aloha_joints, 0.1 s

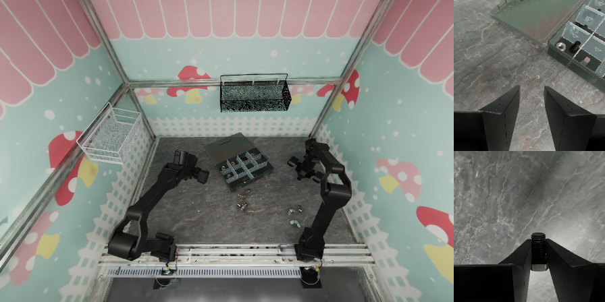R joints -12 114 88 -63 0 31, 368 -381 65, 1 0 -100, -68 -73 -1, 11. L joints -13 78 54 -25 8 8, 355 195 156, 61 -29 -74, -42 -91 1, 24. Camera -128 38 895, 64 0 -77, -1 -100 0
[-0.236, 1.357, 0.947, -0.431, 0.133, 0.136, 0.27, -0.204, 1.996, 1.533, -1.101, -0.002, 0.542, 0.13]

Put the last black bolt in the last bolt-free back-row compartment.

[-0.236, 1.357, 0.947, -0.431, 0.133, 0.136, 0.28, -0.171, 1.999, 1.551, -1.098, 0.004, 0.525, 0.00]
